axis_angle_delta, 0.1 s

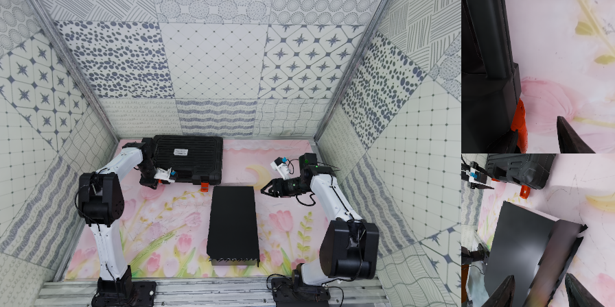R 306 -207 173, 19 72 -67, 32 -69 -65, 49. L 418 276 53, 1 -1 -100, -100 5 -1, 34. Camera -89 -39 894, 63 -3 -78, -3 -100 2

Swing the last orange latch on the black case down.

right position: 0.0 0.0 0.0; rotation: -0.68 0.66 0.32 0.1; gripper: 5.0
left position: -2.2 0.2 0.8; rotation: 0.21 0.96 0.20 2.5; gripper: 3.4
